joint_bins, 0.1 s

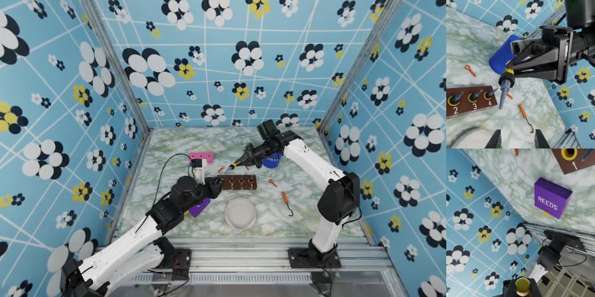R joints 27 106 98 -55 -51 74, 320 6 238, -9 82 -56, -61 -49 -62, 11. L joints -43 47 37 -5 3 -44, 231 75 264, 66 -70 -28, -37 -63 68, 30. Camera -116 65 884, 62 0 -78, 0 -100 -1

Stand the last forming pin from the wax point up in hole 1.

128 128 128 128 128 127 0 128 128 128 128 128 128 82
